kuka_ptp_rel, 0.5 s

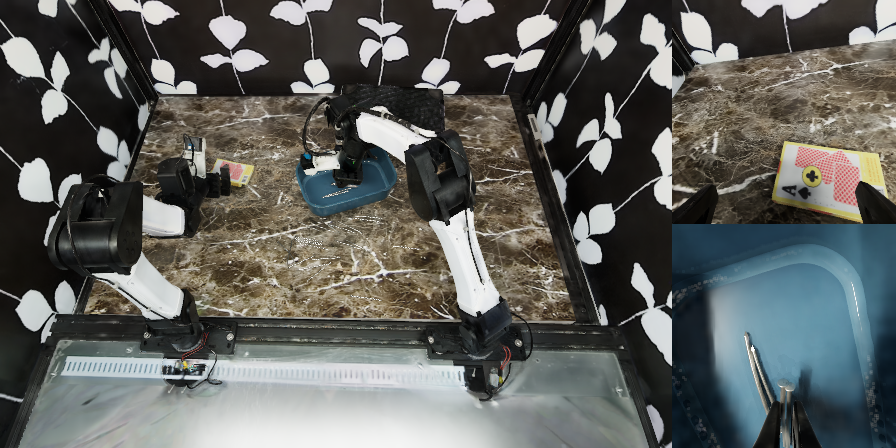R joints 33 135 114 -62 -10 -61, 396 -15 29, 1 22 -97, 100 5 2, 6. L joints 4 92 25 45 1 9, 403 324 81, 92 4 -40, -1 -99 -12, 95. Camera -193 -35 842, 50 3 -87, 3 -100 -2

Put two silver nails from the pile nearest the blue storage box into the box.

R: PTP_REL {A1 -0.05, A2 -0.09, A3 -0.17, A4 0.08, A5 0.03, A6 -0.05}
R: GRIP(0.0)
